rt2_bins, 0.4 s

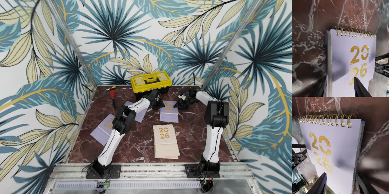R 454 -228 28, 3 64 -77, -8 -77 -64, 50. L 466 -98 28, 22 -62 -75, -4 -77 63, 47. Camera -35 58 797, 62 -2 -78, -1 -100 1

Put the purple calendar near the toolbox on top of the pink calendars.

0 124 144 143 132 126 136 119 121 123 147 121 136 122 127
